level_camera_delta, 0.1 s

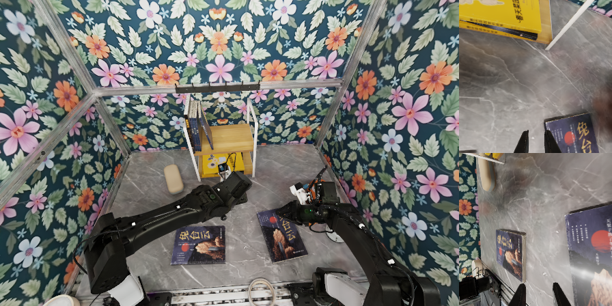R 184 685 347, -73 60 32, 64 76 5, 22. L 14 628 411, 23 70 68, 93 -36 5, 14. Camera 821, -1 71 70, 100 2 0

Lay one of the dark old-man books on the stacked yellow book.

R527516492491491486497 L516535471480502496498
